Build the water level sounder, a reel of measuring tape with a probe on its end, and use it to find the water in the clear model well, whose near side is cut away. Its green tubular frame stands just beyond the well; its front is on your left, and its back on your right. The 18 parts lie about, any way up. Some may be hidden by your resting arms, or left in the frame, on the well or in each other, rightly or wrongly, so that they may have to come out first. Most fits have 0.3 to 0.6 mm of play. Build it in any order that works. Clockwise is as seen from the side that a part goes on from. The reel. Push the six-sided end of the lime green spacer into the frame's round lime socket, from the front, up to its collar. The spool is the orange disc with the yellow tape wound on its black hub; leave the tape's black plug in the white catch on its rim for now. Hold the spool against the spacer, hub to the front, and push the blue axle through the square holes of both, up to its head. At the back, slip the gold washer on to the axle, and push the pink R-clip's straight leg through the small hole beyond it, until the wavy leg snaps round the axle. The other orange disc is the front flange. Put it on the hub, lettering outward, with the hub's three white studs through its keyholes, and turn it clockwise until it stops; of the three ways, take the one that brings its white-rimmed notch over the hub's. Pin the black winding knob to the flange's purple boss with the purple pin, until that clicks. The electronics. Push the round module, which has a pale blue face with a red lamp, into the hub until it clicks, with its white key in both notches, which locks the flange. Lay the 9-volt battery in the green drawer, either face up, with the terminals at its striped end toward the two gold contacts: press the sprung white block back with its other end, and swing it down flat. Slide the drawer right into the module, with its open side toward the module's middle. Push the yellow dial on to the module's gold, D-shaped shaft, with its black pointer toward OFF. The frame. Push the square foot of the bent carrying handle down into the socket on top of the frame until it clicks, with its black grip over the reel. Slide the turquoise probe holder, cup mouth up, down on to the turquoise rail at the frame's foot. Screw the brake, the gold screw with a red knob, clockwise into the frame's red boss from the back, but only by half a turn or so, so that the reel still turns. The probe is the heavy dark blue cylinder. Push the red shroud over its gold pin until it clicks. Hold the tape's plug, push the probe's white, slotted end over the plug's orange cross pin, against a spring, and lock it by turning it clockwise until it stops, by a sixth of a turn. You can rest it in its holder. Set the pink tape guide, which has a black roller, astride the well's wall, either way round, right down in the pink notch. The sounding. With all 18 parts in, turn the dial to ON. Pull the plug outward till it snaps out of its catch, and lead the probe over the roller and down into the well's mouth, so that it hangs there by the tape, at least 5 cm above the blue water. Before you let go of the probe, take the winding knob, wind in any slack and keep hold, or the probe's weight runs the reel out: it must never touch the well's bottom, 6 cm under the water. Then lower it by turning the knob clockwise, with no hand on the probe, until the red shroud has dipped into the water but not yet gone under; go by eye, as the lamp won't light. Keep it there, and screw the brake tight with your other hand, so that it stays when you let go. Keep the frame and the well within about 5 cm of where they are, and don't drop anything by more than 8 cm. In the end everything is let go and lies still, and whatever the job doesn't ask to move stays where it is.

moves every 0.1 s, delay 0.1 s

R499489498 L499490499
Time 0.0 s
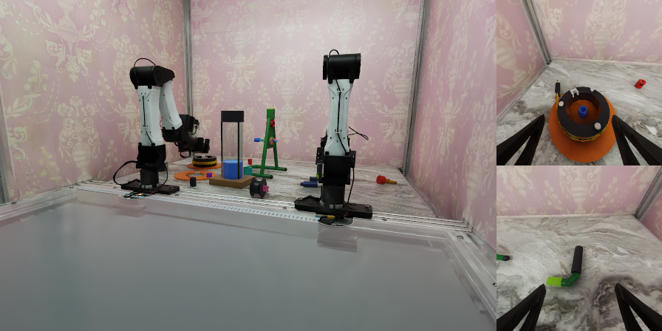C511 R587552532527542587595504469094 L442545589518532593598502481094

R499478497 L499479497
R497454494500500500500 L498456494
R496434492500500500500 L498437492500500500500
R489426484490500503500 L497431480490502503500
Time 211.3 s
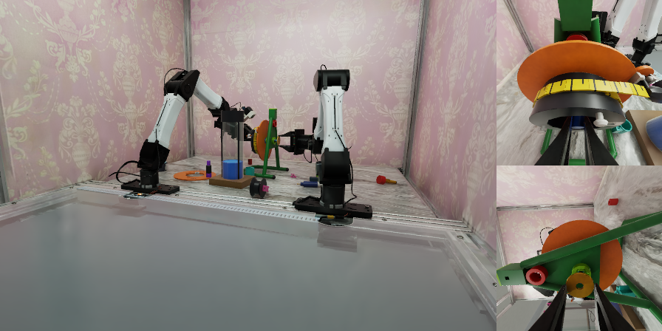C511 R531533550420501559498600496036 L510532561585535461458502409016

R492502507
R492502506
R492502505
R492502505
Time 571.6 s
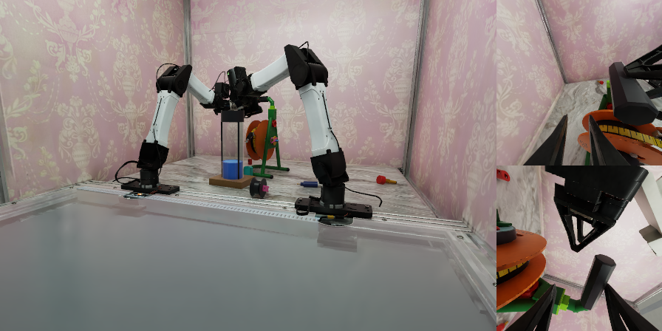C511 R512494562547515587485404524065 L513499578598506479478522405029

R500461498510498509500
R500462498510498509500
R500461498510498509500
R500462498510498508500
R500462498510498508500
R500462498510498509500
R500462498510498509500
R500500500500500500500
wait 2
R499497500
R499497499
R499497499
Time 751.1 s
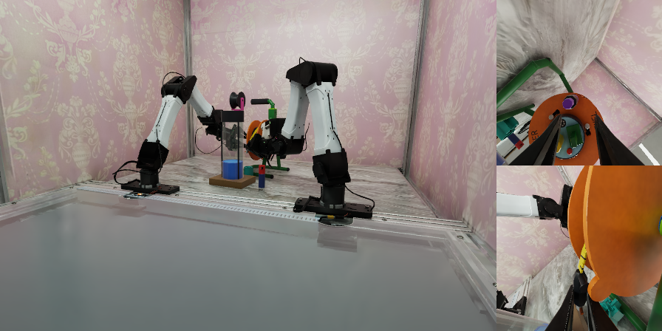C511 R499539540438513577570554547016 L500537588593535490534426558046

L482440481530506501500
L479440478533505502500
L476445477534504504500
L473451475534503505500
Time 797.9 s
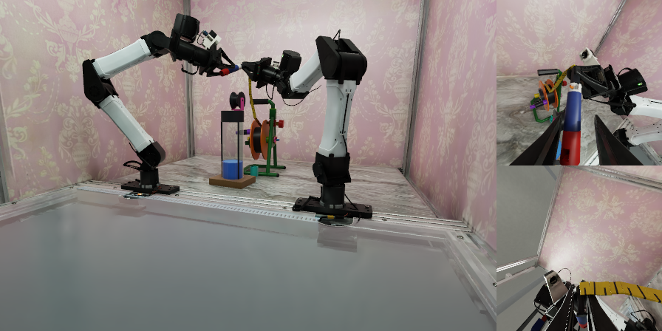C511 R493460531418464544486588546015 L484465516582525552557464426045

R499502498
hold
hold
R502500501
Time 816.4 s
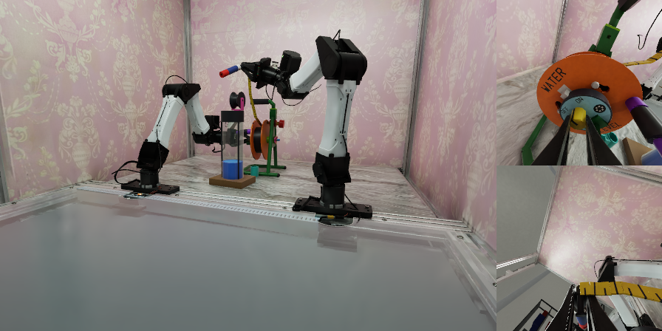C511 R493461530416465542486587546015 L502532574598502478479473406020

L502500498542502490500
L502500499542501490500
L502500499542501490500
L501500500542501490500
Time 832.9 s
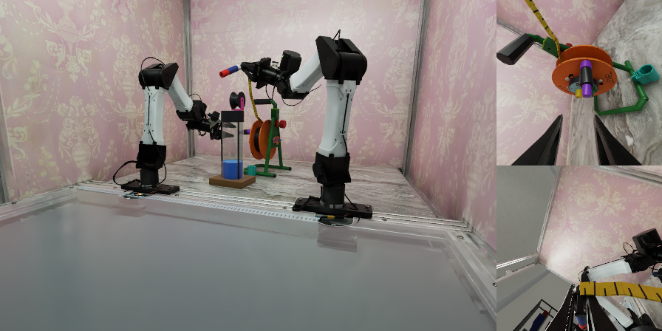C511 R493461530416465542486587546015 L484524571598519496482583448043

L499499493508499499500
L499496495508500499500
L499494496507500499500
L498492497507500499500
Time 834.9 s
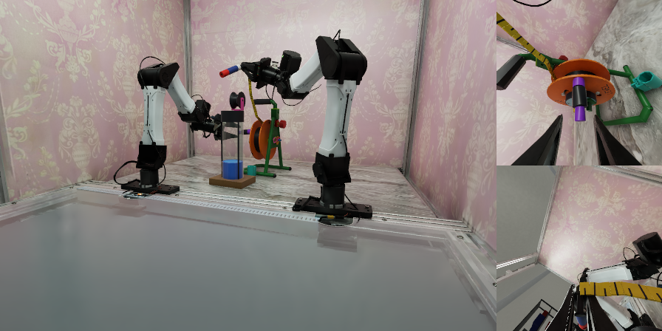C511 R493461530416465542486587546015 L490524565598518492480588457043

L511501493497502500500
L511501493497502500500
L508502495497502500500
L508503495497502500500
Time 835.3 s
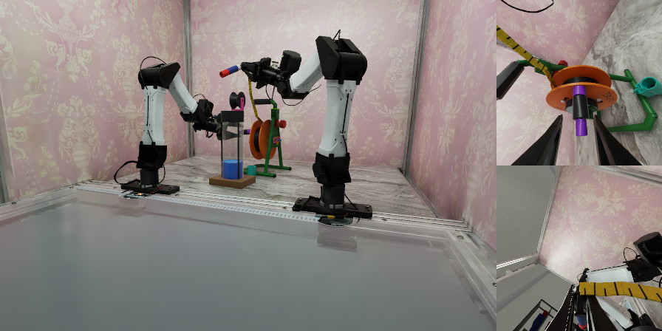C511 R493461530416465542486587546015 L493523562598517490480589458043

L508503495496502501500
L509504494496502501500
L508504496496502501500
L505504498496501501500
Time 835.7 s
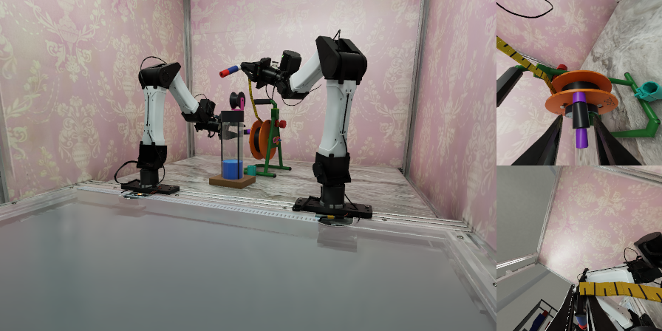C511 R493461530416465542486587546015 L495523561598517487479589459043

L504504500497500501500
L503504501497500501500
L503504501497500501500
L503504501497500501500
L503504501497500501500
L502503501
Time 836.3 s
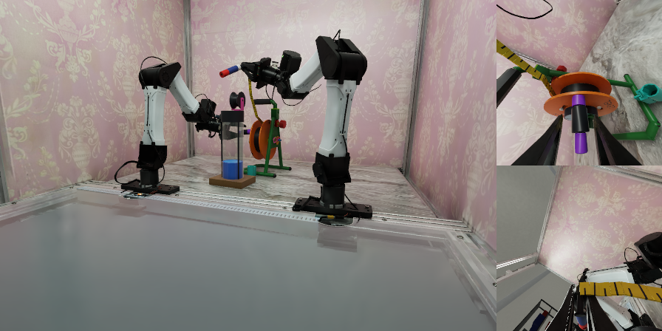C511 R493461530416465542486587546015 L496523560598517487479588458043

L501502502
hold
L501499501
hold
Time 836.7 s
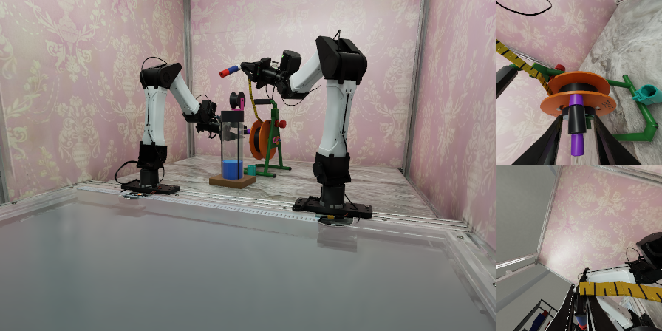C511 R493461530416465542486587546015 L496524560598518487478587456043

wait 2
L500500500500500500495
L500500500500500500495
L500500500500500500493
L500500500500500500493
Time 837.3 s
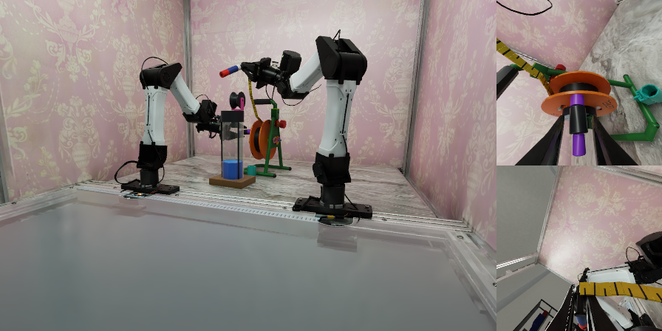C511 R493461530416465542486587546015 L496524560598518487478587456038

L500500500500500500493
L500500500500500500493
L500500500500500500493
L500500500500500500493
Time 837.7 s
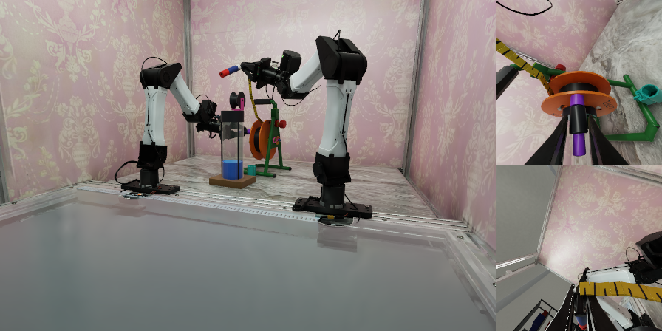C511 R493461530416465542486587546015 L496524560598518487478587456027

L500500500500500500493
L500500500500500500493
L500500500500500500495
L500500500500500500495
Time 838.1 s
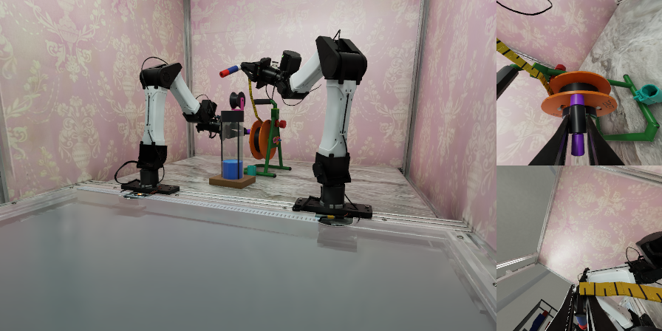C511 R493461530416465542486587546015 L496524560598518487478587456023

L500500500500500500506
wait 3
R498499497501504495490 L498504498
R496499494502508489490 L496508496500500499500
R494499491503513482490 L496514494
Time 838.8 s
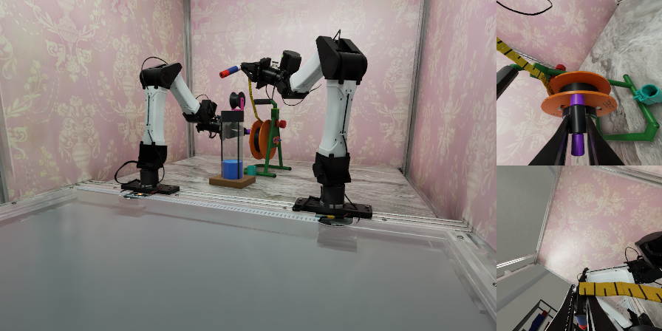C511 R492461530416467543489588546015 L496524560598517487478587456023

R493497489505516477490 L497520491
R493497492506519475490 L497522491
R494502495505521473490 L498522492
R495509497504521471490 L499521495
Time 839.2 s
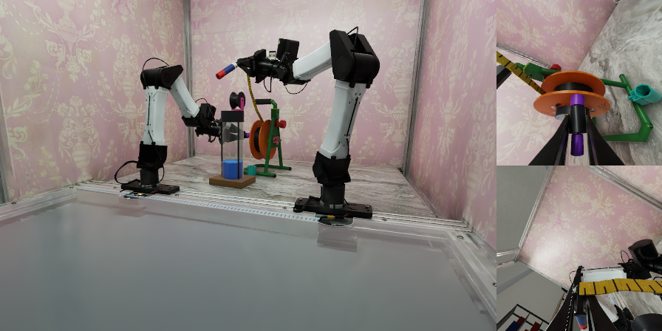C511 R489459524417480552511585551015 L495528559598517487479587456023

R496512498504522470490 L500521496
R499511498504522470490 L501520498
R500509496505521471490 L502519499
R503506496506521471490 L502516500
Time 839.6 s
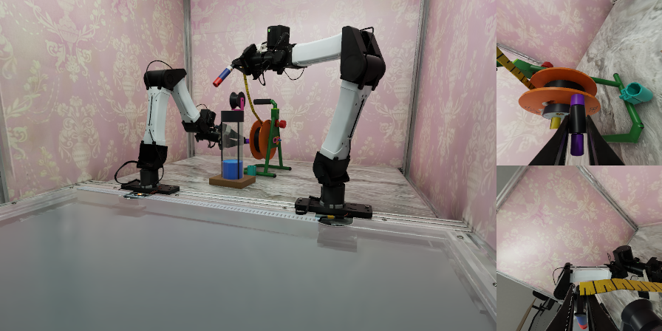C511 R485462521426502567545575548015 L495535558598517486478586455023

R504504495507521471490 L502513501
R504503496507521472490 L503511501503499499500
R503504498506521472490 L503511501503499499500
R502508501506522472490 L503509501503499499500
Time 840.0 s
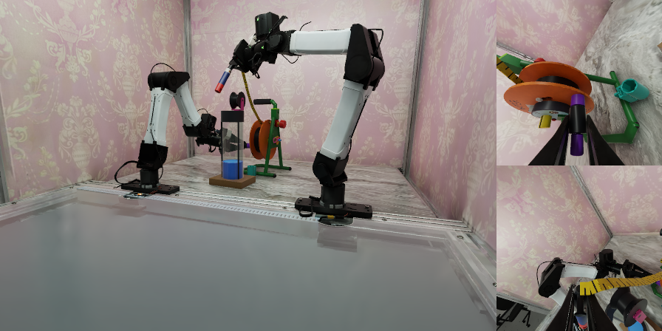C511 R484462517438514577568559543015 L496539558598517486478586454023

R502512502505522471490 L503508501
R503512501505522471490 L503506501
R504509500505522471490 L503505501
R505508500506522471490 L502504501
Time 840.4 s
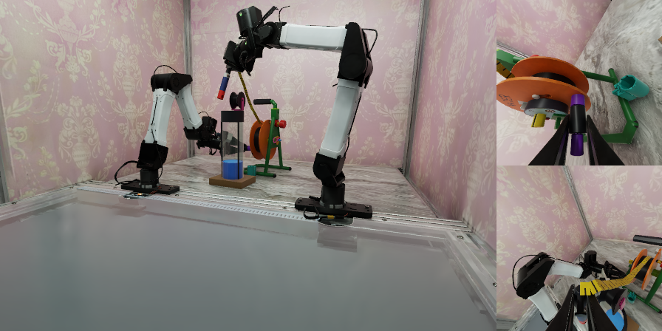C511 R482465515458524587587536532015 L496542559598517486479586455023

R506508499506521471490 L502502500
R507509500505520473490
R508508500505518475490
R508505501504513482490
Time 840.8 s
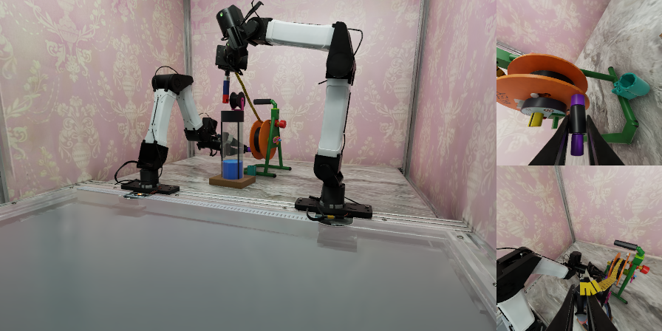C511 R481467514480527594598512518015 L497543560598517487479587455023

R508503501502509488490
R507501502501506493490
R504500502501504495490
R501502501501503495490
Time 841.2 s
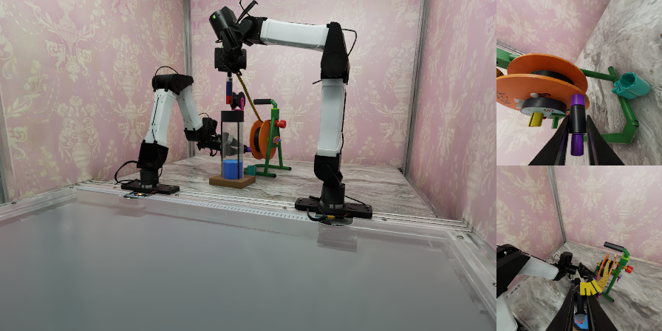C511 R483467514489526596599503510015 L497543560598517487479587455023

R500503501500502496490
R500503501500501496490
R499502500
hold
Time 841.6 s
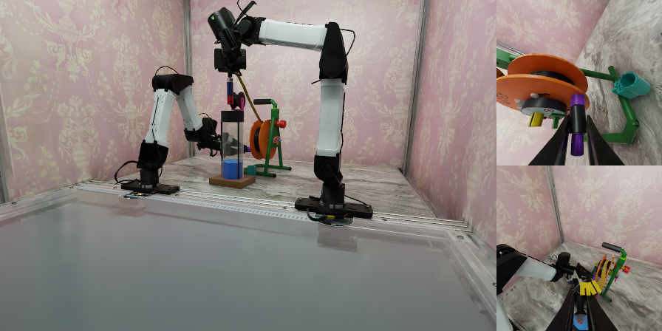C511 R483468514492526596600500509015 L497543560598517487479587456023

hold
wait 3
R500509500498500500490 L498495499
R500518500497500500490 L495491498
R500526499495499500490 L494485496
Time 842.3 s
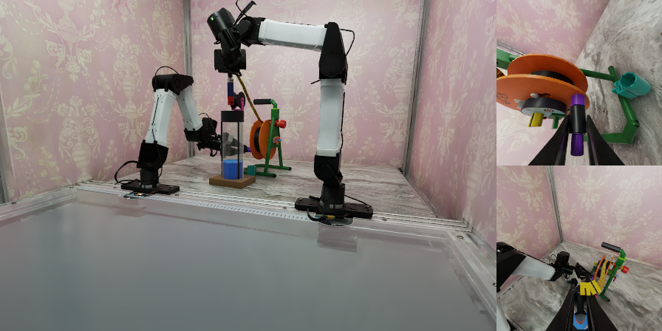C511 R483468514492527596600498508015 L497543560598517487479587456023

R499535499494499500490 L493479494
R500536499493498501490 L493473495
R500534498493498502490 L493471497
R501531498493498504490 L494471500
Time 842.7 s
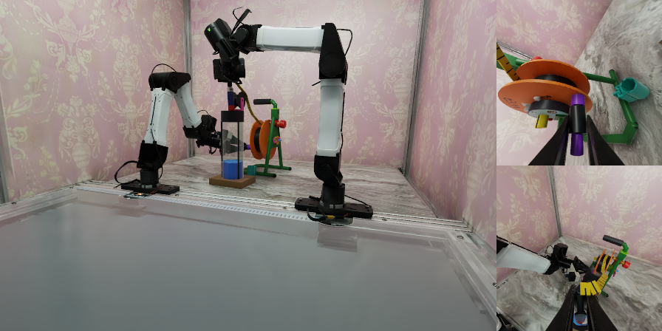C511 R483477514494531595599494509015 L496539558598517487479586454023

R501530497493498505490 L495471502
R502531497493497505490 L496472504
R502531497492497505490 L497472505
R503530497492498505490 L497474506
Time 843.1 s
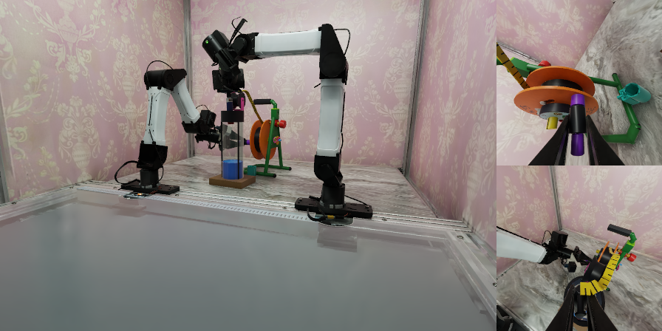C511 R482487513493536593599493510015 L495534557598518487478586454023

R503531498492498504490 L498475507503501499500
R503533497492498504490 L498482506504500499500
R502535496491497504490 L498488504504500499500
R502535495491497504490 L497497502504500498500
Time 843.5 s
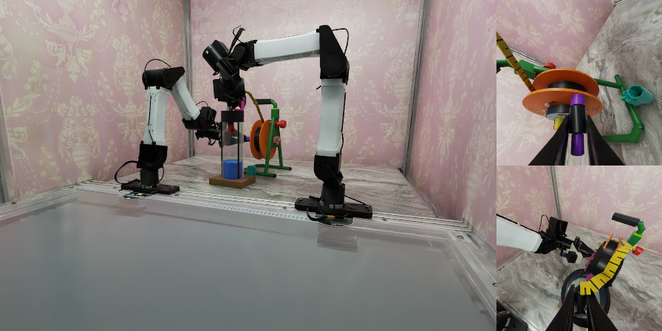C511 R482495513493541591599493511015 L496531558597518486478586453023

R502533495491497504490 L497504501504500498500
R502532495491498505490 L497513501503500499500
R501534495491497504490 L498522501
R501542494489497502490 L500530504
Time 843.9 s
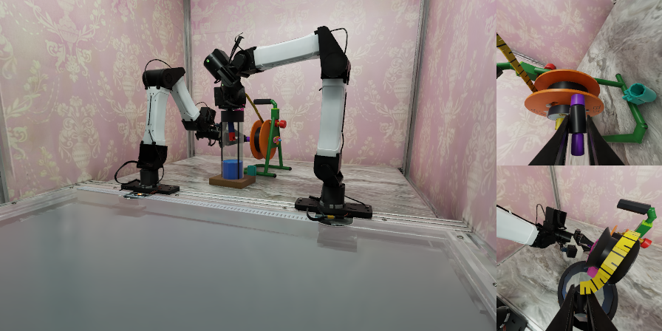C511 R483501513491544589599497511015 L496532558598517486479588457023

R501550494487496499490 L502535506
R501559493485495496490 L506535509
R501567492483494494490 L509532511
R503576491482494491490 L511528516
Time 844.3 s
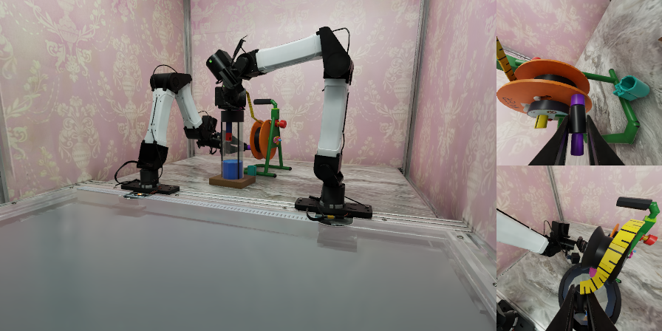C511 R482501514489541590599505510015 L497542559598517486479588457023

R503576490481494489490 L508517514
R503576490480493487490 L505509509
R503577489479493485490 L501502503
R504577488479493485490 L500501502
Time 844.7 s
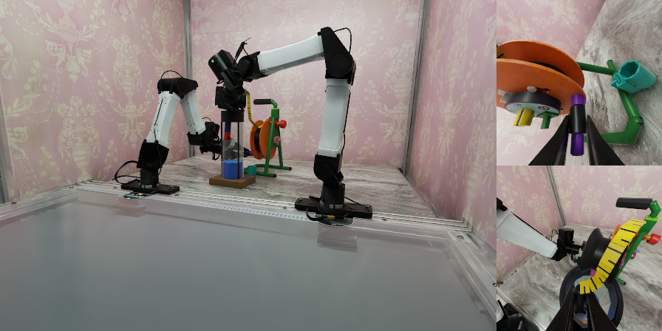C511 R482500514487539591599510510015 L499547562598517487479588457023

R504577488479493484490 L500501502
R504577488479493484490 L501501502
R504577488479493484490 L501501502
R504577488479493484490
R504577488479493484490
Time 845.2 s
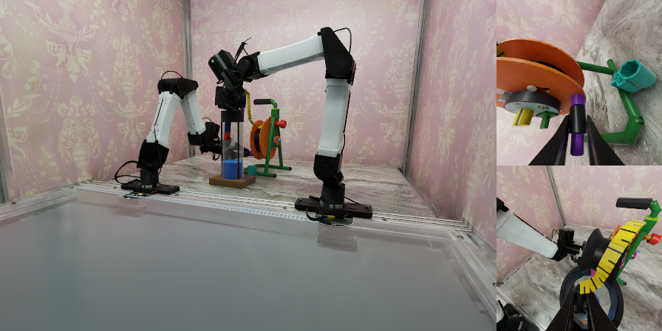C511 R482500515487539591599510510015 L499548563598517487479588457023

R504577488479493484490
R504577488479493484490
R504577488479493484490
R504577488479493484490
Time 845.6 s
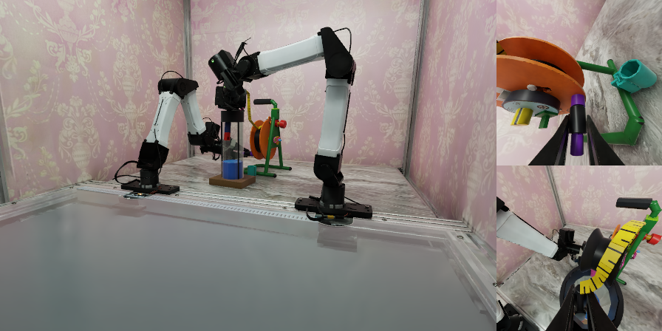C511 R482500515487539591599510510015 L499548563598517487478587456023

R500500500500500500490
L500500500
R499503500
R500504501
R500501501501497498490 L496494496
R499499501503495497490 L493488492501500499500
R497497501505492496490 L490482489
